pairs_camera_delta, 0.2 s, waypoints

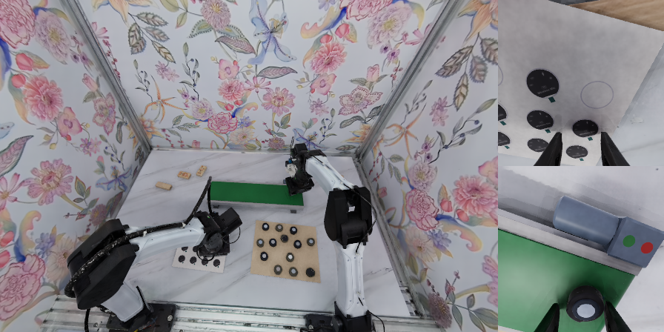R 200 113 893, -3 58 82, 96 -22 19, 41. L -117 313 761, -1 59 81, 99 -9 8, 37. Camera 809, -1 -65 -76

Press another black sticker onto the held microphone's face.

R: position x=+2 y=-10 z=-17 rotation rx=+1.6 ry=+0.9 rz=+1.0 grip=-1 | L: position x=+3 y=-1 z=+2 rotation rx=+0.4 ry=+0.6 rz=-0.5 grip=-1
